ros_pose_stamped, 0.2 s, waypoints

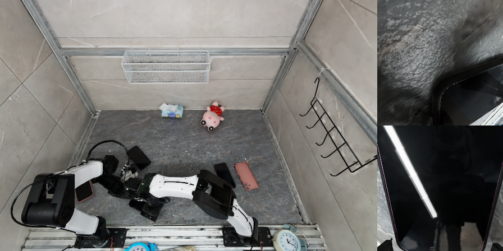R 112 80 25, -5 0 -100, 92 -40 -5, 80. L 163 215 19, -23 -49 -84, -30 -79 54, 12. Camera -117 -57 888, 64 -1 -77, -1 -100 0
right_pose: {position: {x: 0.1122, y: 0.0801, z: 0.0255}, orientation: {x: -0.835, y: -0.549, z: 0.021, w: 0.017}}
right_gripper: {position: 0.0802}
left_pose: {position: {x: 0.1633, y: 0.2153, z: 0.0192}, orientation: {x: 0.943, y: -0.179, z: -0.068, w: 0.272}}
left_gripper: {position: 0.0121}

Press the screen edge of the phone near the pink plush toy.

right_pose: {position: {x: 0.1124, y: 0.0803, z: 0.0253}, orientation: {x: -0.835, y: -0.549, z: 0.021, w: 0.017}}
right_gripper: {position: 0.0798}
left_pose: {position: {x: 0.1647, y: 0.2122, z: 0.0205}, orientation: {x: 0.943, y: -0.180, z: -0.061, w: 0.273}}
left_gripper: {position: 0.0120}
